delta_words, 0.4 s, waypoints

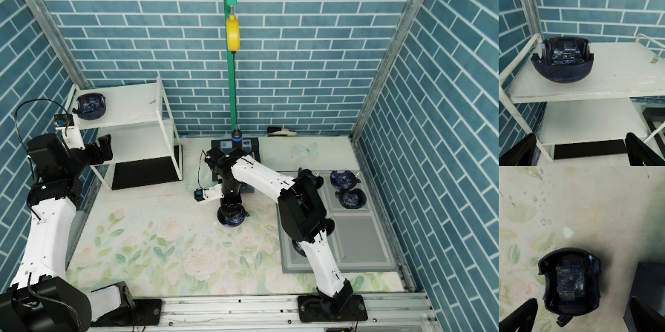R -69 806 469, -13 99 0, -19 -3 98, 91. L -451 548 532, -9 27 96, 99 -3 11, 89. Camera 896, 1 78 62, 100 -1 0

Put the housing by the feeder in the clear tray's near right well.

R right 9 down 5 near 11 tipnear 2 tipright 3 open 1 L left 15 up 36 away 12 tipaway 5 ccw 3 tipleft 2 open 1
